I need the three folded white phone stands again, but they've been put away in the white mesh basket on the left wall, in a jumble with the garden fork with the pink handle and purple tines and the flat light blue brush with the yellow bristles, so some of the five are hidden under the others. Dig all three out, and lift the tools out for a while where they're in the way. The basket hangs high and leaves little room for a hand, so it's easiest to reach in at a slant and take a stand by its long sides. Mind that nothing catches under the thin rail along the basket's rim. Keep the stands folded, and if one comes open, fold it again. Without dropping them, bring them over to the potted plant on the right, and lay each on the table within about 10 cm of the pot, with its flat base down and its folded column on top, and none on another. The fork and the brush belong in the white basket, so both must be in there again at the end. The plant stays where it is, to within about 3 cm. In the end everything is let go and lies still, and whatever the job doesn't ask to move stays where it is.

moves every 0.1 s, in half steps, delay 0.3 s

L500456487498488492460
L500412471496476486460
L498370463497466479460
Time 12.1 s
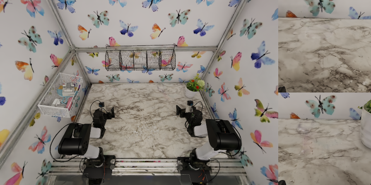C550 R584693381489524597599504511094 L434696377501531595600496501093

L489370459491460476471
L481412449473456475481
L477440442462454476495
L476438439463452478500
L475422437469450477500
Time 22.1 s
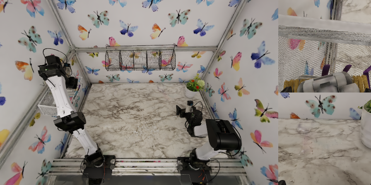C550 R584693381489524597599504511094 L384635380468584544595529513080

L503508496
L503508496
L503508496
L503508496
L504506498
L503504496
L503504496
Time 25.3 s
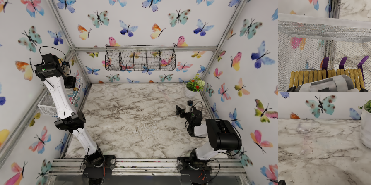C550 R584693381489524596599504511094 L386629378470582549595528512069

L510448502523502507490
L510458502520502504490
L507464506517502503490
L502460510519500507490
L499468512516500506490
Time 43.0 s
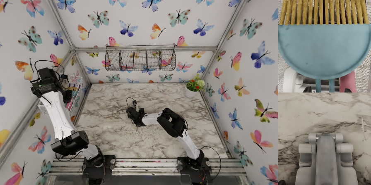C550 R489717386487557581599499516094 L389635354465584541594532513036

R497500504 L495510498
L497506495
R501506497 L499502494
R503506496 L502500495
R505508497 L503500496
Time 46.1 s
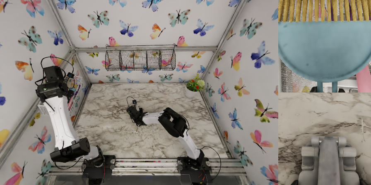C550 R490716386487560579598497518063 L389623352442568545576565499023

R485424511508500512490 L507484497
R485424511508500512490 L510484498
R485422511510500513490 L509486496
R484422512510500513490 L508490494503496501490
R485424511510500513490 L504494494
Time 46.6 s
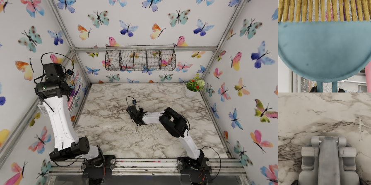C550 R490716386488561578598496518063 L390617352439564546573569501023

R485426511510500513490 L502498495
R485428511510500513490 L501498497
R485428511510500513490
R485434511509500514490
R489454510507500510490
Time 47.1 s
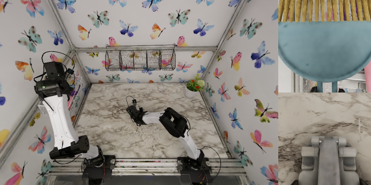C550 R490715386488561579598496518063 L391616352438564545572569500023

R495482504
R500508500
R502516499
R502514499
R502514499
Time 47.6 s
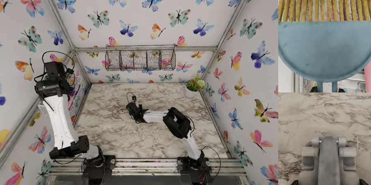C550 R488704387484556581598502518063 L391616352438564545572569502023

R502514499
R502514499
R502514499
R502514499
R501514497
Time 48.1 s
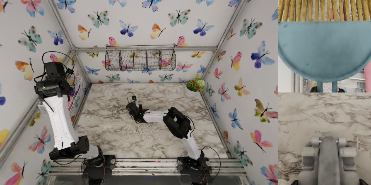C550 R488704387484556581598502518063 L391616351438564545572569502023

R502514499
R503514496
R503514496
R503512496
R502508499
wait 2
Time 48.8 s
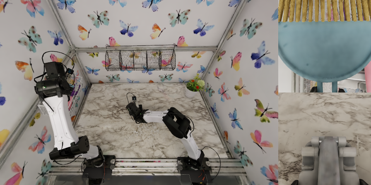C550 R488705387484556581598501518063 L391616351437564545572569503023

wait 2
R529498502499502498490 L528500507507502490490
R559498503499504498490 L556500516516502482490
R583492503499506498490 L577502519519502475490
R586462508504506505490 L582504515520498473490
R573432514510504511490 L579508509517494474490
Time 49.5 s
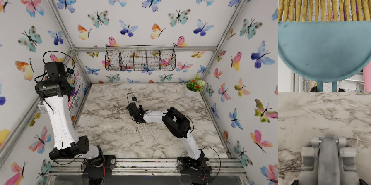C550 R491709387486558580598500517063 L393616353439564547573568503023

R563424517513502514490 L577510508513492476490
R565432516512502512490 L571516506510490478490
R569446512508502507490 L568520508507488481490
R570454509507502506490 L562532515500486482490
R570454509507502506490 L558542519497486484490
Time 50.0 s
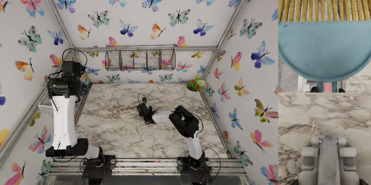C550 R512711387493560579599498510063 L413617359453566558583555505023

R570454509508500507490 L549554524493486486490
R571452511510500507490 L544560523491488486490
R569452512510500507490 L539566526490490487490
R568454512509500505490 L536568534492492488490
R568454512509498505490 L536572538494494487490
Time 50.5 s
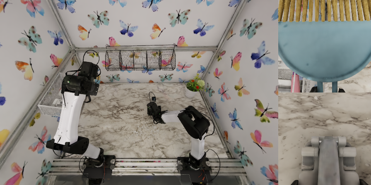C550 R529710388497562579600498505063 L426623363458570558588547507023

R569458512509498505490 L537574542496498486490
R570458509509498505490 L538574544497500484490
R569460510508498503490 L537572547497500484490
R567460511510498502490 L537572547499502483490
R569460512510498502490 L539574546499502483490
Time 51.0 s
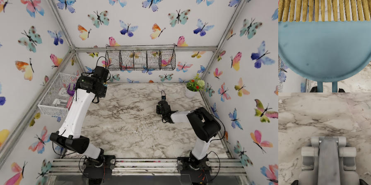C550 R547709389500562579600499500063 L432637368462576553591542506023

R569460512510496502490 L538578544497502484490
R569460512510496502490 L537576547499504483490
R568460512510496502490 L537576547499504483490
R567462511510496502490 L537578547499504483490
R567462511509496500490 L535578547500504482490
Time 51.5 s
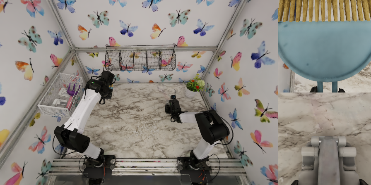C550 R568708390505562578600499494063 L439653375469580551594534504023

R567462511509496500490 L535578546500504482490
R568462512509494500490 L534578544500504482490
R569464512509494500490 L533576546500504482490
R569466510509494500490 L533578546500502482490
R568464512508494498490 L533580546500502482490
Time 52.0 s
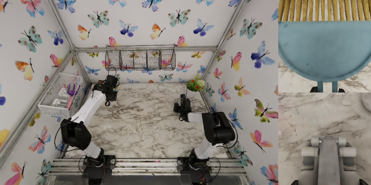C550 R584707391508563577599500490063 L444667382477583551597526501023

R567462515508494498490 L532580545500502482490
R568462519508494498490 L529580544502502481490
R567462521508494498490 L529580544502502481490
R569468521505494497490 L529580544502502481490
R568478519504494498490 L528578545500502482490
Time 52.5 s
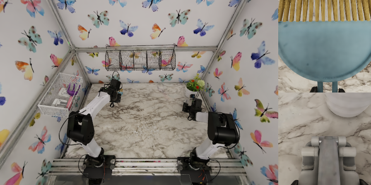C550 R604706391512562577599500484063 L451684389487585551599517498023

R570484518502494499490 L528580545500502482490
R566496522502492499490 L525580544500502482490
R558504530502492499490 L522580538500502482490
R532502527502490499490 L514558529500500487490
R513508532504490498490 L507552519499500489490
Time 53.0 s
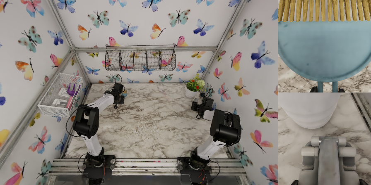C550 R622705392516561577598500479063 L457699397496585552600508496023

R501508535506490499490 L502548514501498493490
R500510542508490498490 L500554509499498494490
R501504539510492498490 L496556506
R500494538511492495490 L495548504
R501484535513492494490 L495538504
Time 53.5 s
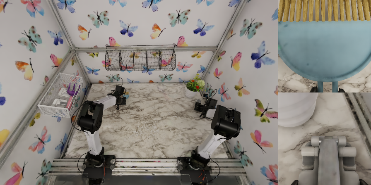C550 R628714394515565575598501480063 L459708400500585553600502495023

R498484534511494495490 L495536503
R496490529510494498490 L494536501
R495494527508494498490 L492540497495498498490
R494500525508494498490 L492540497493498499490
R492500521506494499490 L492536497493498499490
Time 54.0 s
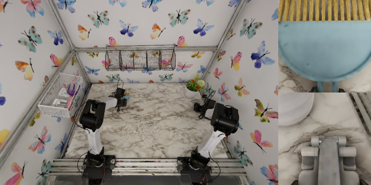C550 R629716396515563576598500480063 L460713401501584554600502495023

R491500518504494498490 L492530497493498499490
R491498513500494500490 L492524497495498498490
R490498511500494500490 L491522495495498498490
R490498511500494500490 L493522494493498499490
R490498511500494500490 L491522495493498499490
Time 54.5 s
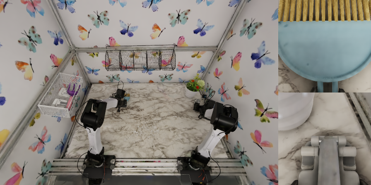C550 R629717398516560578598500480063 L460716401501584554600502495023

R490498511 L493518494493498499490
R490498507 L496512495
R493498503 L498504496
R496498502
hold
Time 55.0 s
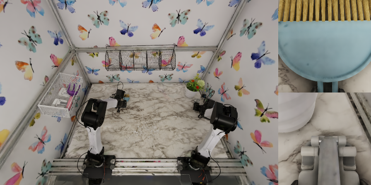C550 R629717400515560578598499482063 L459718401501585552600501496023

hold
hold
hold
R500498500501500502528 L500500500500500500525
R500498500500500500528 L500500500500500500525
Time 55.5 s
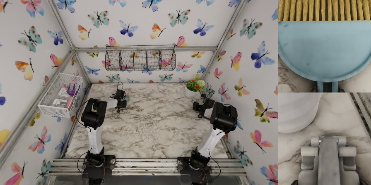C550 R628717400514560578598500483063 L459718401502585552600500496023

R500498500500500500525 L500500500500500500521
hold
R504496498
R504496500
R503490496 L500488500
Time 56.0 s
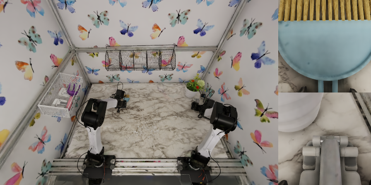C550 R628717400513561578599500483090 L459719400501586551600500496047

R502482495 L500476496
R501470488 L499448489
R501456484 L499420483
R501440479 L500392480
R501436473 L501372484508500498500
R496456462 L495378471511498499480
R491476453 L488396455509494500480
R492490446495502503500 L482410442506492504490
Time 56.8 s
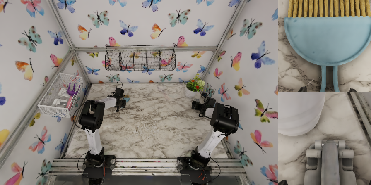C550 R627709399513559579599500484090 L458708398501586550600501497047

R495498456 L482440451504492505500
R495492460 L479446446503492505500
R493486461 L479446441504490505500
R490484456 L476434434507490506500
R494486463 L481440449508492503500
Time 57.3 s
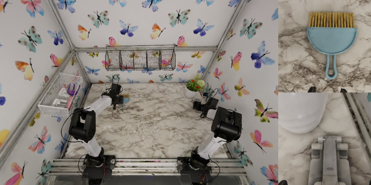C550 R626706394513560579599500484090 L455692392500584555600500500027

R492488464500504500500 L479440450509490505500
R489492463 L476444445505490506500
R487492458 L474438435505488506500
R493490466 L480446448507490506500
R488488470500508500500 L478442448507490506500
